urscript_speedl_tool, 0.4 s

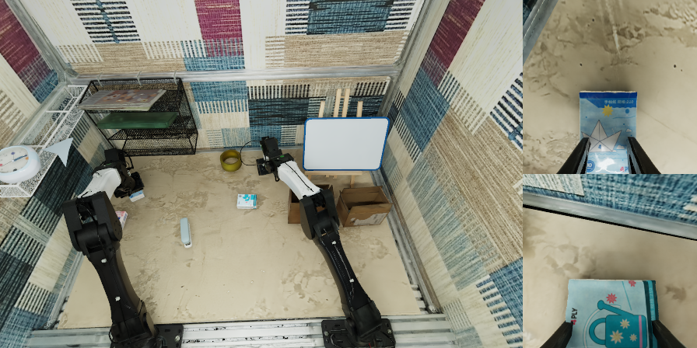R 6 879 741, -15 76 63, 97 -1 24, 62. L -536 861 610, -20 91 37, 88 0 48, 32. Camera 901, -2 79 62, 100 3 0

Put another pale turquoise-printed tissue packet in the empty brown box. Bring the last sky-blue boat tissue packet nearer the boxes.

speedl(in_tool([0.020, 0.003, -0.051, 0.00, -0.01, 0.00]), a=5) # right
rq_move(197) # right
speedl(in_tool([0.001, 0.002, -0.051, 0.00, 0.01, 0.01]), a=5) # left
rq_move(255) # left
